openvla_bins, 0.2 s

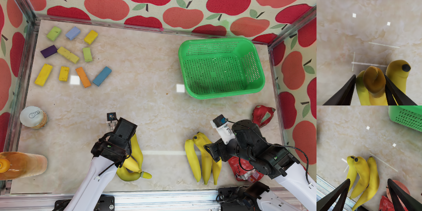R 210 134 782, -43 -4 90, 81 -46 37, 80. L -155 143 780, -14 6 99, 98 -12 14, 58. Camera 849, 19 -26 -95

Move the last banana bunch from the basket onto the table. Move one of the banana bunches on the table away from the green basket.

134 113 123 124 117 168 216 130 115 105 128 128 128 164
